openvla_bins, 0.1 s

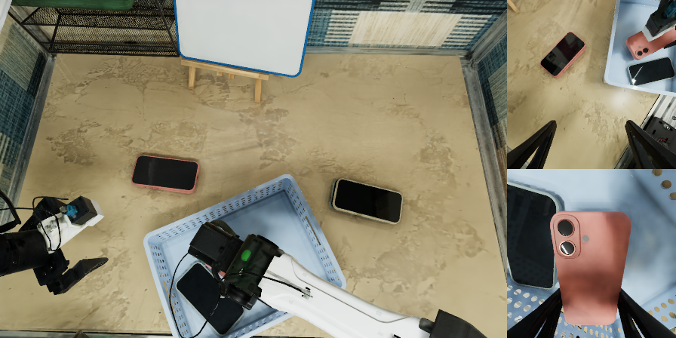R -6 206 672, -2 31 95, 49 -83 28, 74. L -296 124 596, 43 3 90, 55 78 -28, 93. Camera 756, -1 -32 -95

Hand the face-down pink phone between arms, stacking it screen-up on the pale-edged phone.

128 128 129 128 128 128 170 128 128 128 128 128 128 255
